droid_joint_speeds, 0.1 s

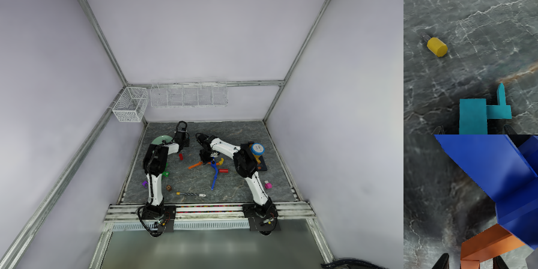R joints 41 131 105 -61 -14 108, 318 29 27, -10 24 -97, -92 -39 0, 34. L joints -15 121 71 5 -6 -4, 515 178 22, 70 -11 -71, -15 -99 0, 43. Camera -108 38 889, 62 0 -78, -2 -100 -1

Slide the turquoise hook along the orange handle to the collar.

[0.01, 0.02, 0.00, 0.00, 0.05, 0.00, 0.62, 0.00, 0.00, 0.00, 0.00, 0.00, 0.00, 0.54]
